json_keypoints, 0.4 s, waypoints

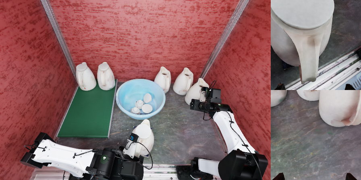R 344 -363 207, 64 -11 -76, -18 -98 -2, 67. L 53 39 208, 52 -47 -72, -48 -85 21, 68. Camera -125 66 867, 67 -3 -74, -2 -100 3
{"right": {"points": [267.3, -350.4, 298.1, 351.8, -320.4, 207.3, 335.8, -406.3, 206.0]}, "left": {"points": [-9.3, 95.5, 294.1, 31.5, 1.6, 217.5, 73.6, 76.8, 198.6]}}

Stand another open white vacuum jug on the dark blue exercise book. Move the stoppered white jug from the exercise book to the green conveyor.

{"right": {"points": [309.4, -407.6, 293.8, 386.4, -377.7, 196.2, 375.7, -465.4, 201.0]}, "left": {"points": [-9.6, 95.8, 294.3, 31.2, 2.0, 217.5, 73.7, 77.3, 199.0]}}
